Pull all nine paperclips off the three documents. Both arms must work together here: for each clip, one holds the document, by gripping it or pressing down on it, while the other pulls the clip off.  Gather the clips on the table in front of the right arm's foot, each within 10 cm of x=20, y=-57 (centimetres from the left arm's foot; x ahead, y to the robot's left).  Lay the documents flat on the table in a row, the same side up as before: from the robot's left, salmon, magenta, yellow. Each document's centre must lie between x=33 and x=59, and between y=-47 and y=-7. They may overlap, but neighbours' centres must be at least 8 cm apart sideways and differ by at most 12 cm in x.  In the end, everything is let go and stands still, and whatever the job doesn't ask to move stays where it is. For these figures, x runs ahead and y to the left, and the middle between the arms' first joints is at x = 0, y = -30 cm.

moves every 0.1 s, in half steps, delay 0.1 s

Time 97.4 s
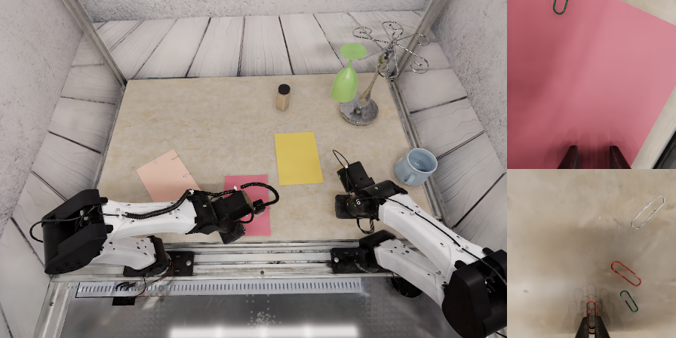C562 R568703318505597522600496496006 L482705307525596516543504410022

R488496507507498510523 L486532483490504507500
R488494507507498510515 L486532483490504507500
R488494507505498509500 L486532483490504507500
R488494507505498509500 L486532483490504507500
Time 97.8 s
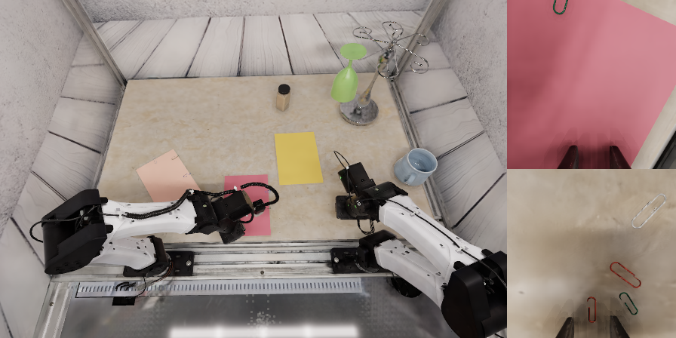C562 R568703318505597522600496496029 L482705307525596516543504410022

R488494507505500509500 L486532483490504507500
R489492508505500509500 L486532483490504507500
R489494506505500509500 L486532483490504507500
R489494506505500509500 L486532483490504507500
R489494506505500509500 L486532483490504507500
R489494506505500509500 L486532483490506507500
R489494506505500509500 L486532483490504507500
R488494507505500509500 L486532483490504507500
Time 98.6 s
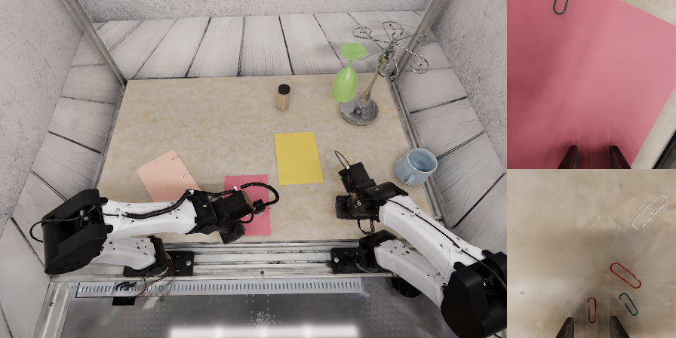C562 R568703318504597523600496496029 L482705307525596516543504410022

R488494507505500509500 L486532483490504507500
R488494507505500509500 L486532483490504507500
R488494504505500509500 L486532483490504507500
R488494504504500507500 L486532483490504507500
R491494505504500507500 L486532483490504507500
R491496505503500505500 L486532483490504507500
R491496505503500505500 L486532483490504507500
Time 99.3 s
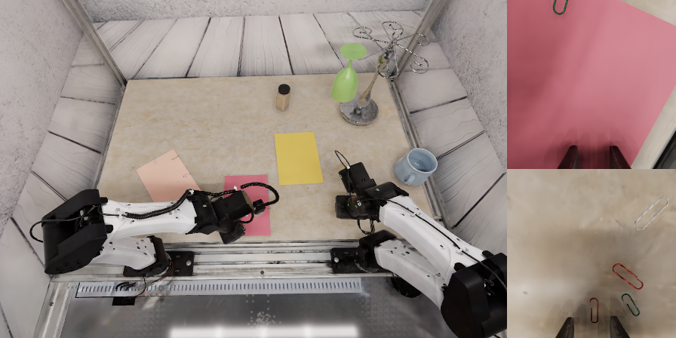C562 R567703318503597523600498497029 L482705307525596516543504410022

R493496504503500505500 L486532483490506507500
R493494504503500505500 L486532483490506507500
R493496504503500505500 L486532483490504507500
R493496504503500505500 L486532483490504507500
R493496504503500505500 L486532483490504507500
R493496504503500505500 L486532483490504507500
R493496504503500505500 L486532483490504507500
R493496504503500505500 L486532483490504507500
R493496504 L486532483490504507500
R495496503 L486532483490504507500
R496498502 L486532483490504507500
L486532483490504507500
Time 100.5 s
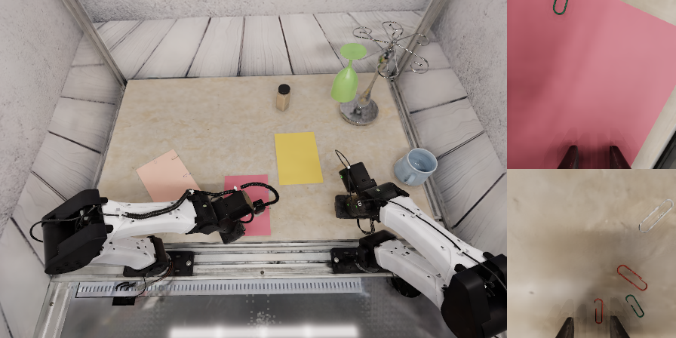C562 R567703319502597524600499497029 L482705307525596516543504410022

L486532483490504507500
R498490501502496504500 L494524485492504502500
R498484501504490503500 L503514489495504498500
R500468500506476506500 L514486492497500495500
R501454497506464506500 L524460498499496489500
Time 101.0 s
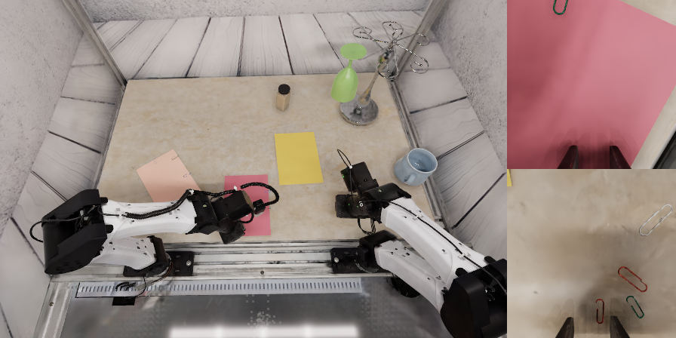C562 R566702319499597526600501499029 L482705307525596516543504410022

R496452497507454508505 L523444497498488492500
R487452500508444507505 L523426497497480490500
R467470502507440508500 L521430509498474488500
R452480503507438510500 L511446521501470488500
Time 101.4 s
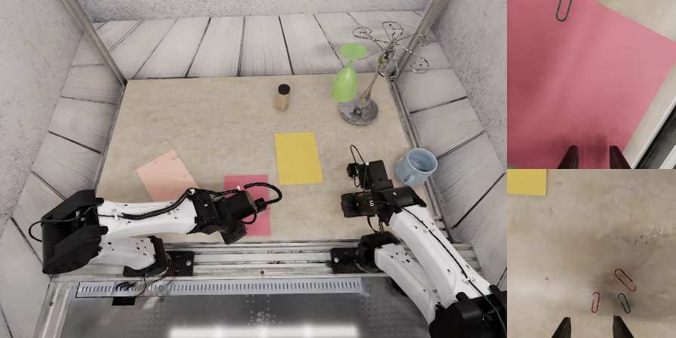C562 R567696320491595531599504516033 L483700306524596516548503412022

R438486511507440510500 L498468547499470494500
R430484517510444510500 L491474573499470494500
R437484523512454509500 L498474576502476492500
R440480528515460510500 L502476579502482492500
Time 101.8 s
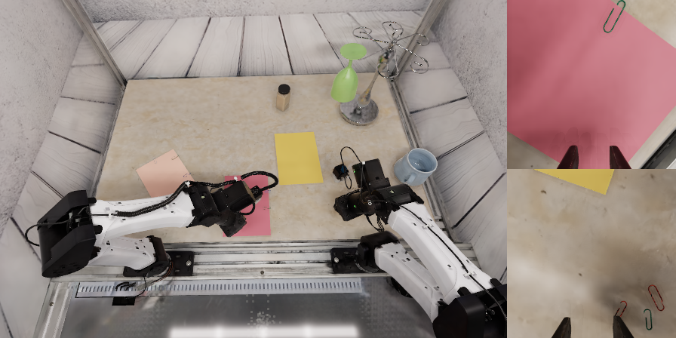C562 R560696319480594527591507542033 L481697312521596520562502421022

R442478531516464512500 L502478579502488492500
R437478531516462512500 L503476594503488489500
R452476528513472511500 L510474569503494489500
R449476528513472511500 L515474569504496486500
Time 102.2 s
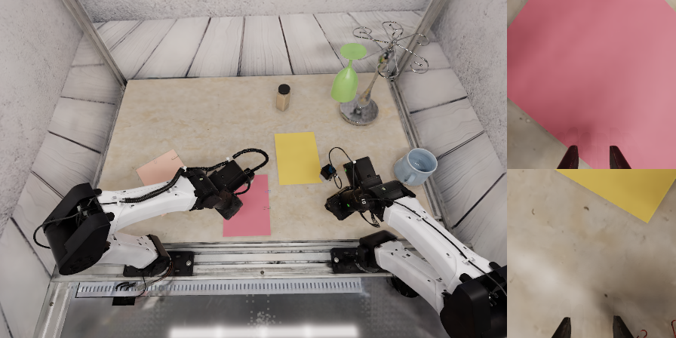C562 R553697321473593525582508557033 L476698324516596522571504430022

R444476528514470513500 L514474577504496486500
R437478527514464513500 L507476596504490486500
R427476533517456514500 L507486598507490487500
R417474536517450516500 L510498590507494487500
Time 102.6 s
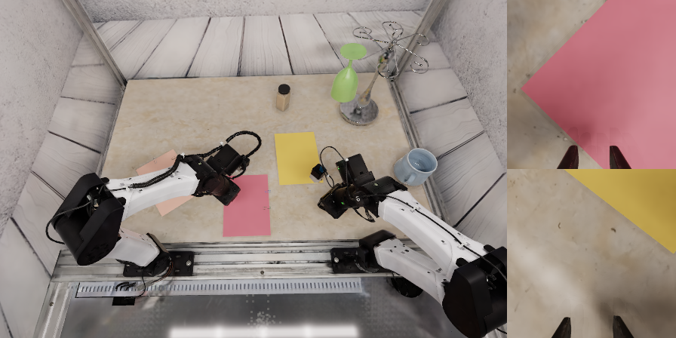C562 R548697323467592522573509568033 L474698335515596523577503436022

R407472539519446519500 L516514564507500487500
R405472538519444519500 L520522546507502487500
R404472536520442521500 L526518531509504486500
R403472534520442521500 L523518522507506487500
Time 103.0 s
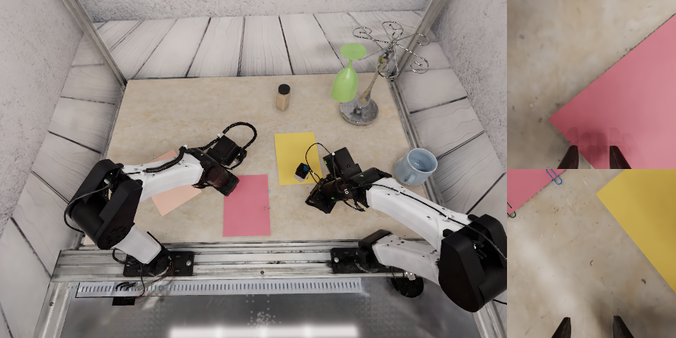C562 R537697327458589517554510584033 L473703342514596523579504439022

R403472534520442521500 L517518514503504489500
R401472531519440522500 L512518509502504492500
R401474531518440520500 L507526501499504494500
R405478526518442520500 L502532495495504496500
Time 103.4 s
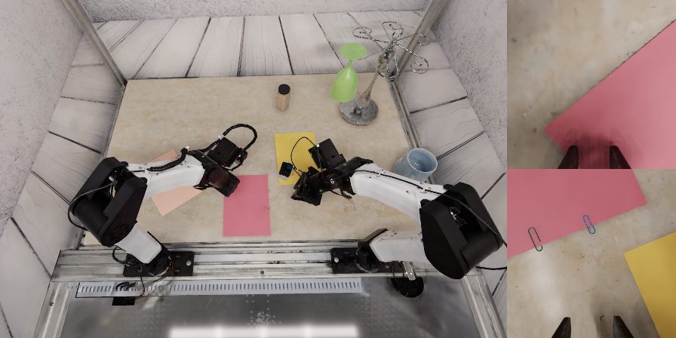C562 R525696331449586509530507595033 L473705342515596524579503438022

R427480517514456517500 L502532495495504498500
R438488511510466515500 L497536490491504500500
R443492508507474512500 L495540487489504501500
R441496509506478511500 L493542483488504502500
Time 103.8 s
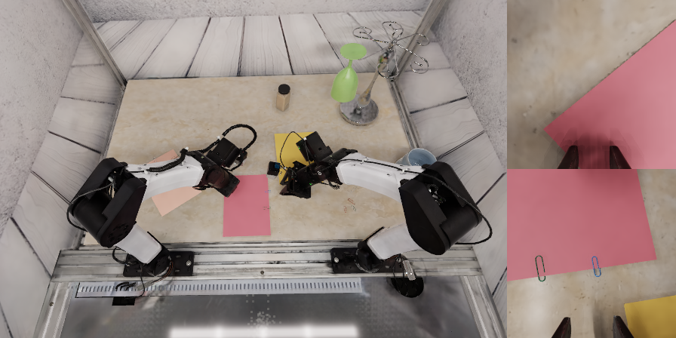C562 R516696334444583503510503599033 L473705342515596524579503438022

R447496508505482509500 L491544482488504502500
R455494509503486510500 L490546481487504505500
R461494507503488510500 L489546479487504505500
R463496507502490508500 L488548477487504505500
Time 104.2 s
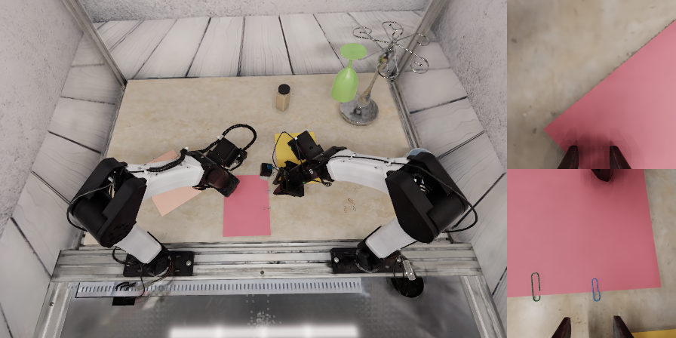C562 R511698335443582501504502600033 L473705342515596524579503438022

R463498504502492508500 L487548475485504506500
R463498504501492506500 L487550475485504506500
R467498506501494506500 L484550475485502506500
R472494506499496507500 L484548475485502506500
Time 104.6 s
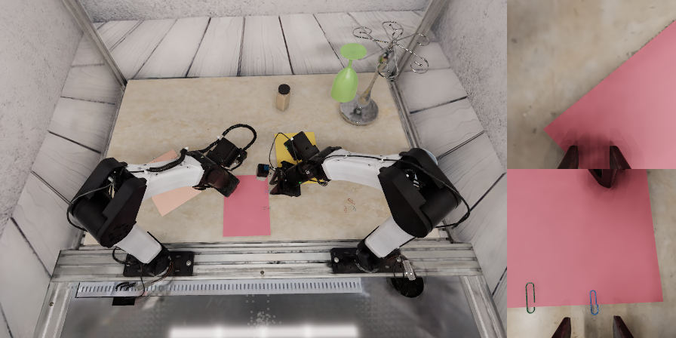C562 R508699336442582500501501600033 L473705342515596524579503438022

R477492503499496507500 L484548475485504506500
R479490502499496507500 L484550475485504506500
R480490501498496505500 L486550474485504506500
R481490499498496505500 L486550474485504506500
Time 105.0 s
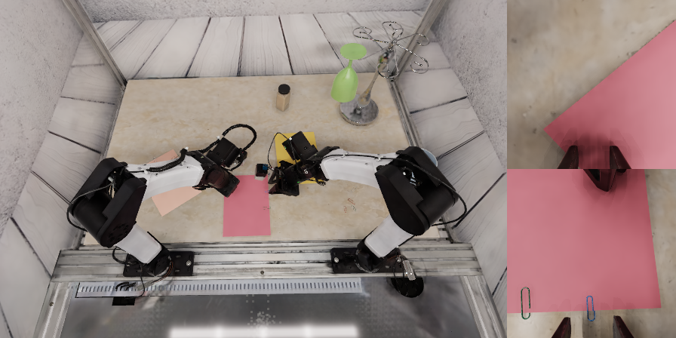C562 R508699337442581500501500600033 L473705342515596524579503438022

R481492499498496505500 L484550475485502506500
R481492499498496505500 L484550475485502506500
R481492499498496505500 L484550475485504506500
R481492499498496505500 L484550475485504506500
R483492498498496505500 L484550475485502506500
R483492498498496505500 L484550475485502506500
R484492500 L484550475485502506500
R486494499 L484550475485504506500
R486494499 L484550475485504506500
R486494499 L484550475485502506500
R487494498 L484550475485502506500
R487494498 L484550475485502506500
R487494498 L484550475485504506500
R487494498 L486550474485504506500
R487494498 L486550474485502506500
R488494499 L484550475485502506500
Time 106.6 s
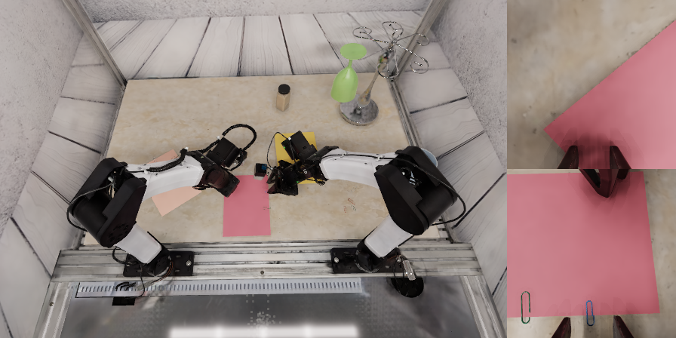C562 R506699337441580500500500600033 L473705342515596524579503438022

R493496499 L484550475485502506500
L486550474485504506500
L484550475485502506500
L484550475485502506500
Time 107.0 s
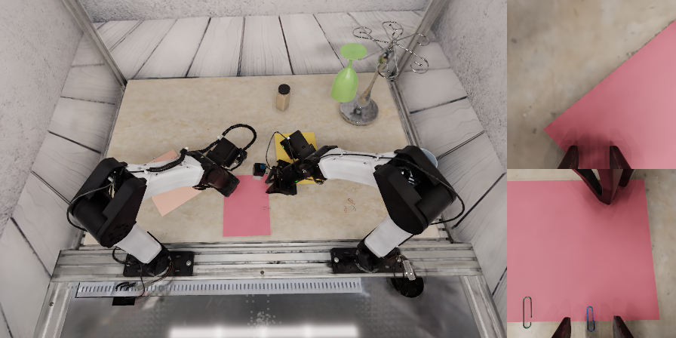C562 R505698336440580499499500600033 L473705342515596524579503438022

R506510499497494499500 L484550475485502506500
R510520497497488499500 L486550474485502506500
R514528497497486499500 L486550474485504506500
R515530494499486498500 L486550474485504506500
R517524498499490498500 L486550474485504506500
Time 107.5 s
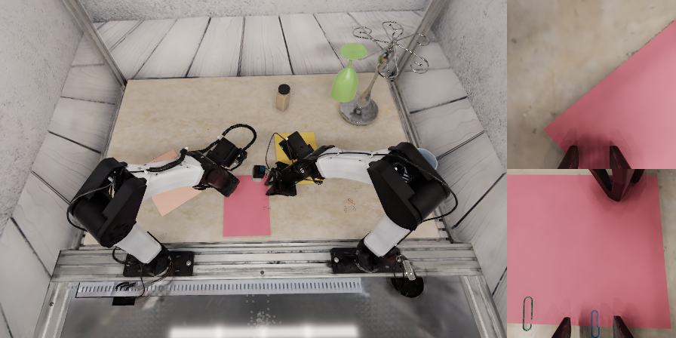C562 R505701336440580495494502600033 L473705342515596524579503438022

R514516497502492499500 L484550475485502506500
R512516498 L484550475485502506500
R512518498 L484550475485502506500
R514524497 L484550475485504506500
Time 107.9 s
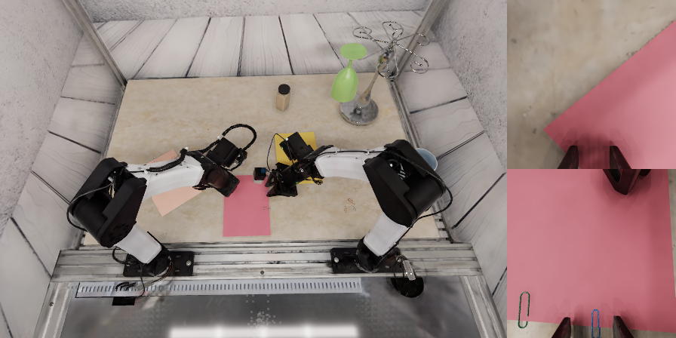C562 R505703336440580493491501600033 L473705342515596524579503438022

R517530493 L486550474485502506500
R519526492 L484550475485502506500
R517520493 L484550475485502506500
R515516494 L484550475485504506500
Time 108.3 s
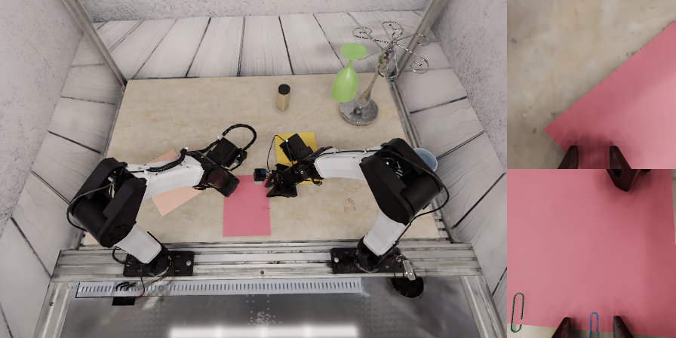C562 R505704336439579494490500600033 L473705342515596524579503438022

R517516493 L484550475485502506500
R517516493 L484550475485502506500
R517516493 L484550475485502506500
R517516493 L486550474485504506500
R519516492 L486550474485502506500
R519516492 L484550475485502506500
R517516493495502496500 L484550475485502506500
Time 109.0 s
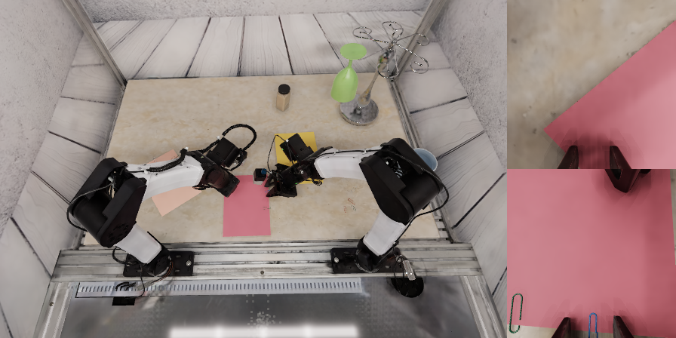C562 R505704336439579494490500599033 L473705342515596524579503438022

R516516491496502493500 L486550474485504506500
R516514491496502493500 L486550474485502506500
R517516493496502493500 L484550475485502506500
R516516491496502493500 L484550475485502506500
R517514493496502493500 L486550474485504506500
R517516493496502493500 L486550474485504506500
R517514493496502493500 L486550474485502506500
R516514491496502493500 L484550475485502506500
R516514491496502493500 L484550475485502506500
R516516491496502493500 L486550474483504507500
R517514493496502493500 L486550474485504506500
R517516493496502493500 L486550474485502506500
R516516491496502493500 L484548475485502506500
R516514491496502493500 L484550475485502506500
R517516493496502493500 L486550474485504506500
R518520491496502493500 L486550474485502506500
R519526490496502493500 L484550475485502506500
R519526490496502493500 L484550475485502506500
R519526490496502493500 L486550474485504506500
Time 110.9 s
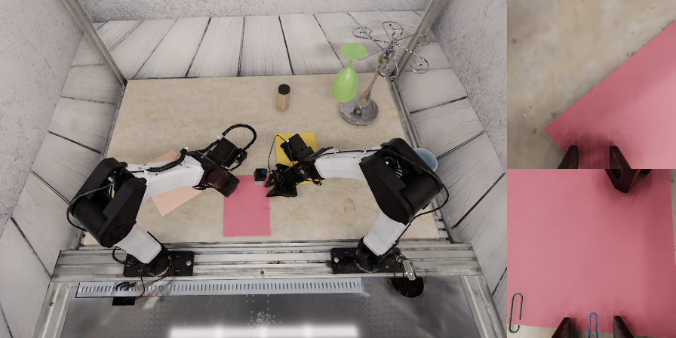C562 R505705336438578494490500599033 L473705342515596524579503438022

R519526490496502493500 L486550474485504506500
R519526490495502491500 L486550474485502506500
R519526490495502491500 L484548475485502506500
R519526490495502491500 L486548474485502506500
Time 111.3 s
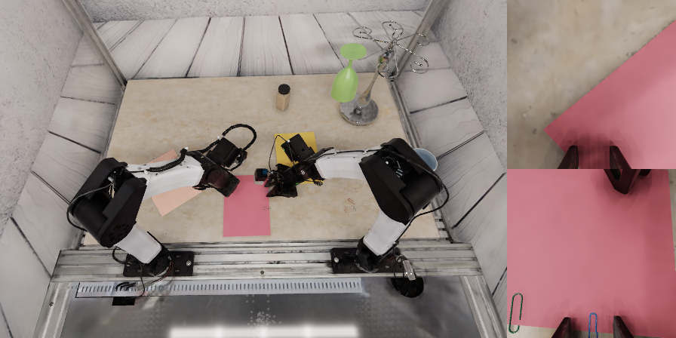C562 R505705336437578494490500599033 L473705342515596524579503438022

R519526490495502491500 L486550474485504506500
R519526490497502490500 L486550474485504506500
R519526490497502490500 L486550474485502506500
R519526490495502491473 L486550474485502506500
R519526490495502491473 L484550475485502506500
R520526491497502490486 L486550474485504506500
R520526491498502488500 L486550474485504506500
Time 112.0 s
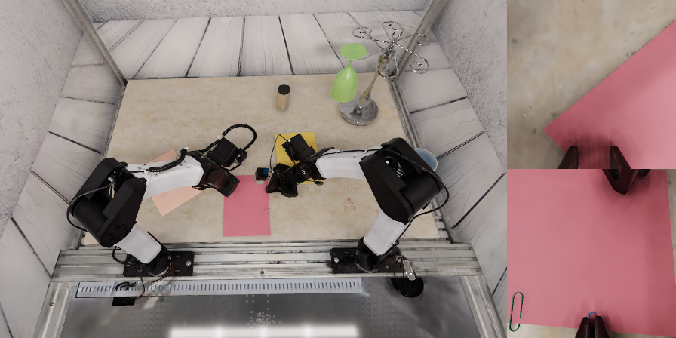C562 R505704336436577493490501599006 L473705342515596524579503438022

R520526491498502488500 L486550474485502506500
R520526491498502488500 L486550474485502506500
R519520492498502488500 L486550474485502506500
R517516493498502488500 L486550474485504506500
R512504498498502488500 L486550474485504506500
R509494500498502488500 L486548474485504506500
R513488502498504488500 L486548474485502506500
R517484502496504488500 L486548474485502506500
R524484503497504490500 L486550474485504506500
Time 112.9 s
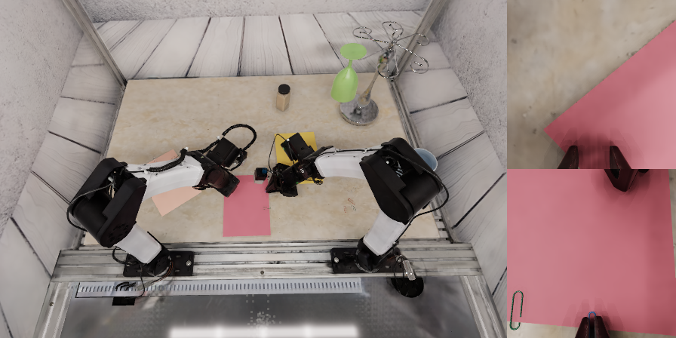C562 R506704336439579493490501599006 L473705342515596524579503438022

R530482504497504490500 L486550474485504506500
R535482502498504492500 L486550474483504507500
R542480502497506490500 L486550474485502506500
R542478502500504491500 L486548474485502506500
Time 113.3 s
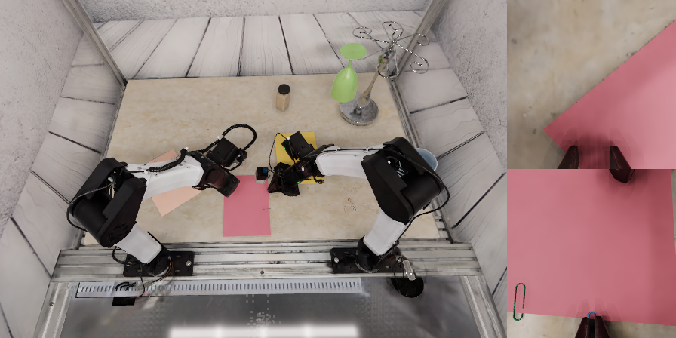C562 R508704336441580492491504600006 L473705342515596524579503438022

R538478502502502495500 L484548475485502506500
R534474504 L484550475485504506500
R534472504 L486550474485504506500
R529462503505498502500 L486550474485502506500
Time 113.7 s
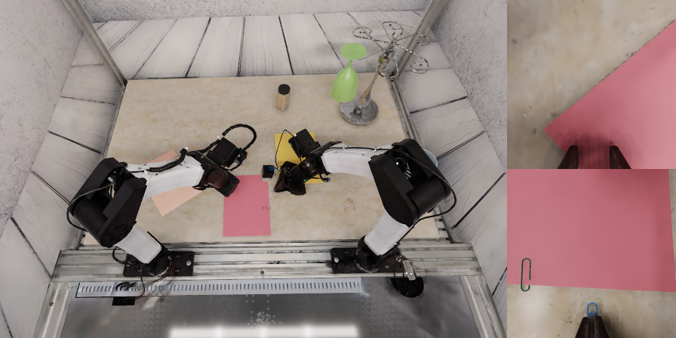C562 R513703336443582491493506600006 L473705342515596524579503438022

R524454503506496503500 L484550475485502506500
R531448499505502504500 L484550475485502506500
R537444496505508504500 L486550474485504506500
R556452490503520501500 L486550474485504506500
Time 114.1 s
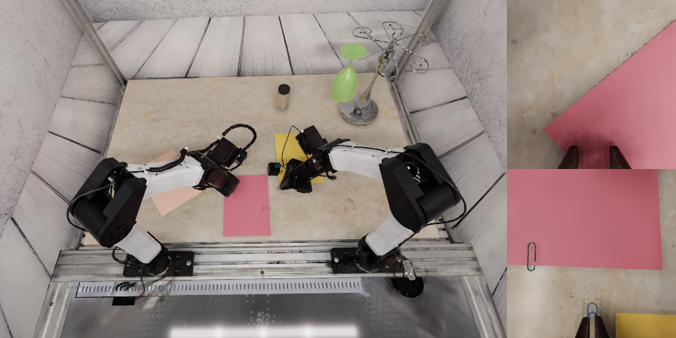C562 R518699337443582494494504600006 L473705342515596524579503438022

R575466480498532496500 L486548474485502506500
R592486469493542490500 L484548475485502506500
R599496469491548487500 L484550475485502506500
R573498479493538488500 L486550474483504507500
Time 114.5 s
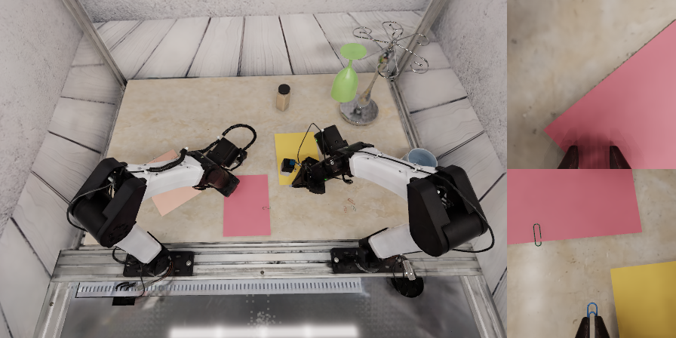C562 R528694336443582504509502600006 L473705342515596524579503438022

R574500481493538488500 L486550474483504507500
R580500480492542486500 L484548475485502506500
R571502480493536488500 L484546475485502506500
R577500479493538488500 L484548475485502506500
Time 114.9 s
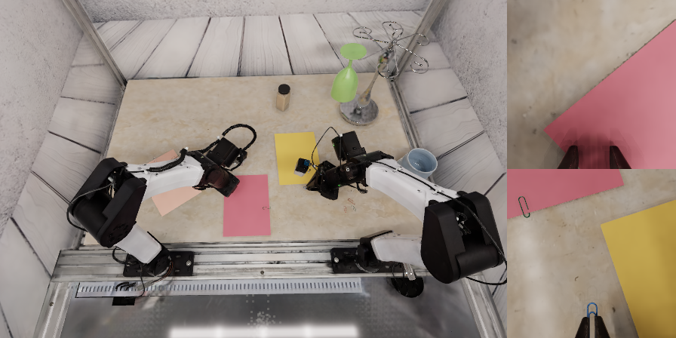C562 R539693334449585513528503596006 L473705342516596524579503438022

R581502477492542486500 L484550475483502507500
R570504478492536489500 L484550475485502506500
R574504476493536488500 L484548475485502506500
R574506474491536487500 L484548475485502506500
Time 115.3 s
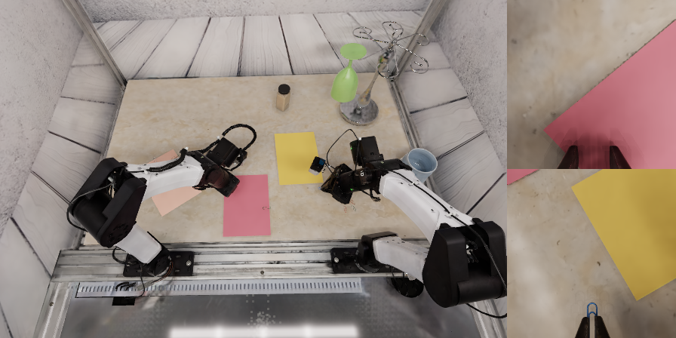C562 R550693332456587521546502589006 L473705342516596524579503438022

R565508474492532489500 L484550475485502506500
R556516474493526490500 L484550475485502506500
R547524477493518492500 L486548474485502506500
R545528478493516492500 L486550474485504506500
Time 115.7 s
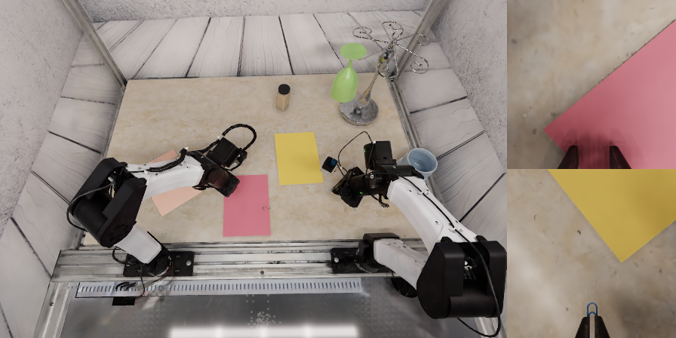C562 R559694331463589525559502581006 L473705342516596524579503438022

R533518485497510495500 L484550475483502507500
R523516488500504496500 L486550474483502507500
R519516490 L486548474485502506500
R516518491 L484546475485502506500
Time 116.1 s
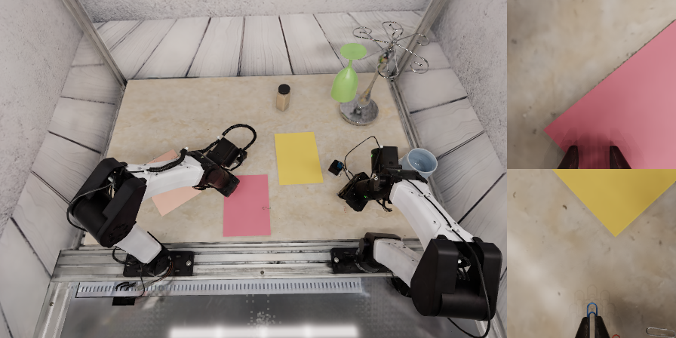C562 R563697328465590525564503577006 L473705342516596524579503438022

R516516496 L484546475485504506500
R512516498 L486548474485504506500
R511512499 L486550474485502506500
R508512498 L484550475483502507500
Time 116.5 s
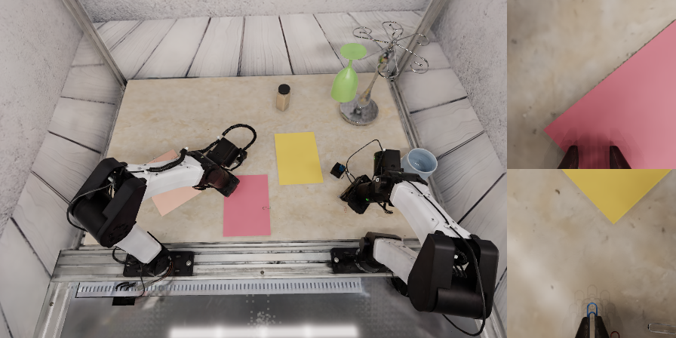C562 R565700328466591525564503577006 L473705342516596524579503438022

R508510498 L484550475483502507500
R505508497502498499523 L484548475485504506500
R503504496502498499523 L484546475485502506500
R501500497503500501514 L484548475485502506500
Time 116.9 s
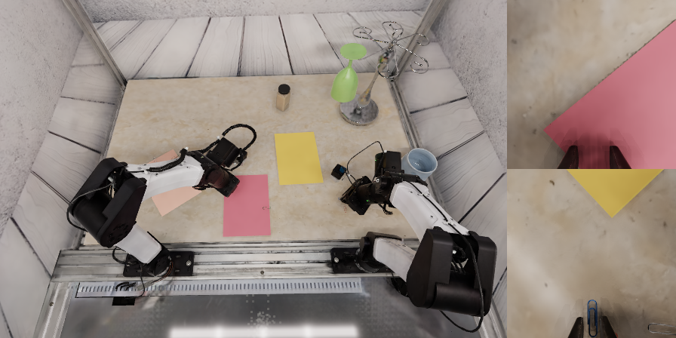C562 R566702328467591525564502577021 L473705343516596524579503438022

L484550475485502506500
R503500496 L484550475485502506500
L484548475485502506500
L484550475485502506500
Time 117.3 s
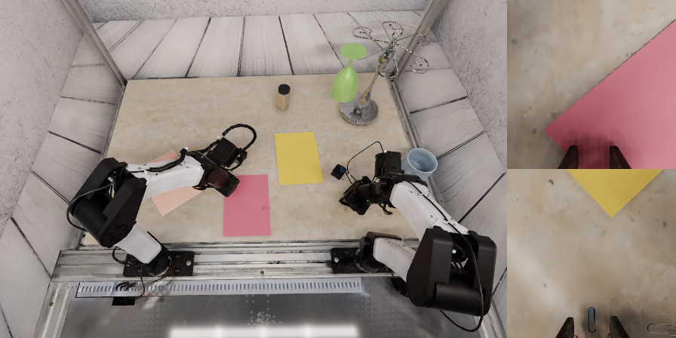C562 R566702328467591525564502577028 L473705343516596524579503438022

R500498496 L484550475483502507500
R498498496 L484550475483502507500
R498498496 L486548474485504506500
R498498496 L486546474485502506500
R498498496 L484548475485502506500
R498498496 L484550475485502506500
R499498498 L484548475485504506500
L484548475485502506500
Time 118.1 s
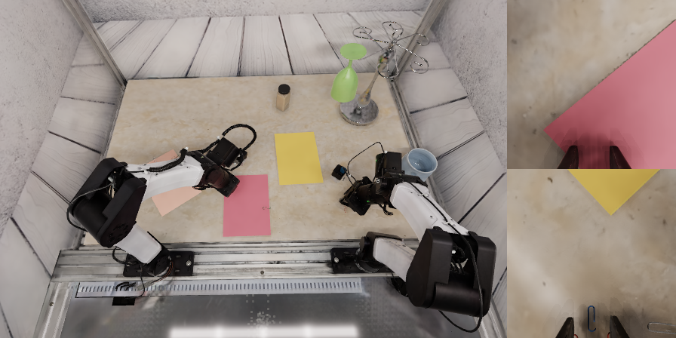C562 R567702328467591525564502577028 L473705343516596524579503438022

L484550475483502507500
L484550475483502507500
L484550475485502506500
L486546474485502506500
L484548475485502506500
L484548475485502506500
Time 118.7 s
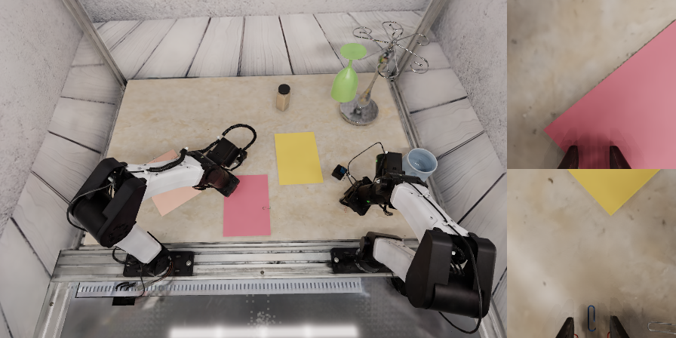C562 R567702328467591526564502577028 L473705343516596524579503438022

L484548475485504506500
L484550475485502506500
R499486498500494500500 L490542481487502505500
R499474498501490502500 L496532488492502502500
R487460498503478505506 L504506500496502497500
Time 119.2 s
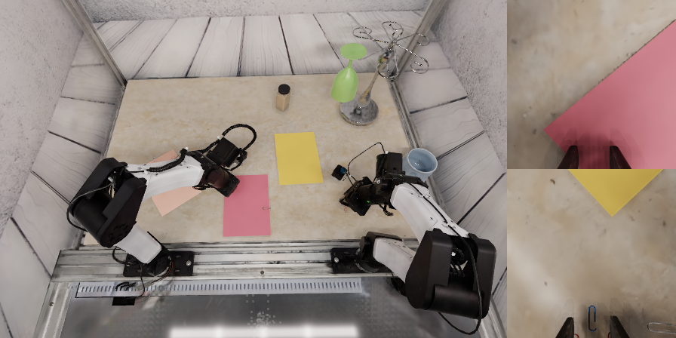C562 R566701327466591525563502578028 L473705343516596524579503438022

R476446502505468509506 L515480510501500493500
R447454499506462511500 L517462514502498492500
R423470492504460512500 L517442518502494492500
R415484485499464512500 L519432522504492491500
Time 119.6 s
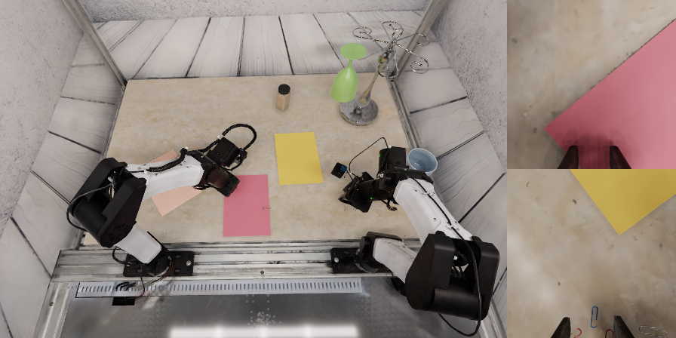C562 R563696328460589523552501586034 L473704342515596524579503439022

R414488487500470509500 L518432538506490490500
R414490492500478509500 L515440549506490490500
R410490497501478511500 L509448559504488491500
R436492503502490508500 L506462549505490493500
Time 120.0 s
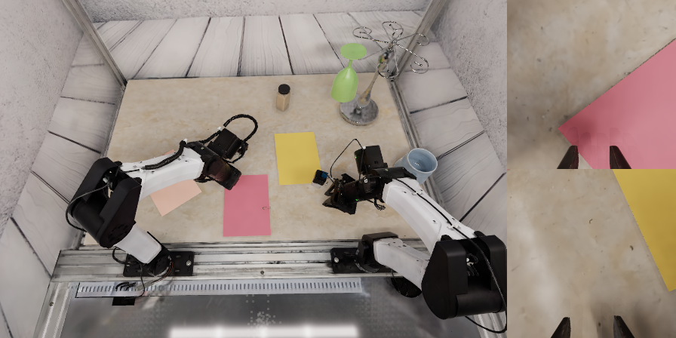C562 R549695324452587514532503595034 L475697347515595525581502442022

R435494506502490508500 L504476557502490495500
R425494504502486508500 L503480569500492496500
R410496501503480510500 L505476593502490495500
R431494507502488508500 L507474576505494493500
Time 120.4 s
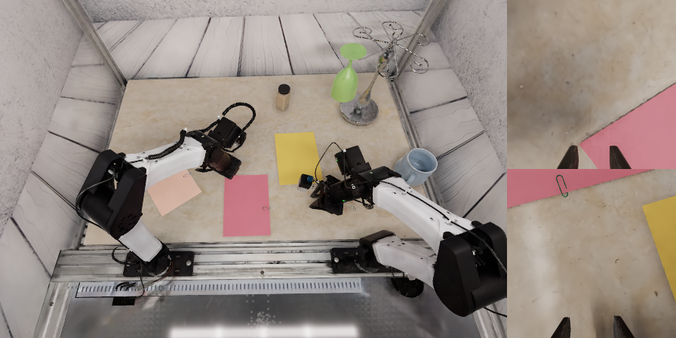C562 R538695322448585508521504598034 L474696355513596526585503447022

R428486514506490511500 L507474569505496493500
R418482517508486511500 L507476567503496494500
R400480513508480511500 L507476585503496494500
R421480518508486511500 L507476567502498492500
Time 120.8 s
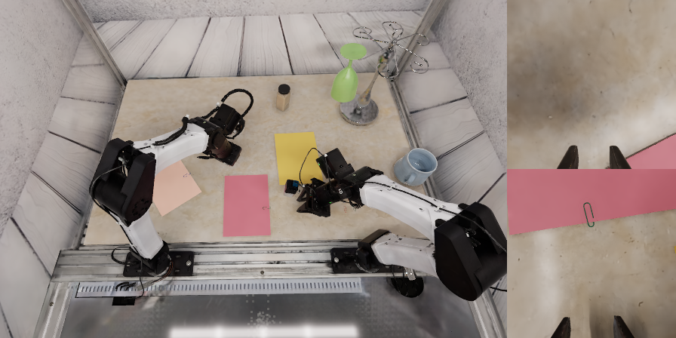C562 R528696319446584501510505599034 L474695366512595527588503452022

R426486519508490511500 L505478547502500492500
R432492516507494510500 L505480531502502495500
R429496511505492509500 L509482529502502495500
R435494515507494508500 L508482532502502495500
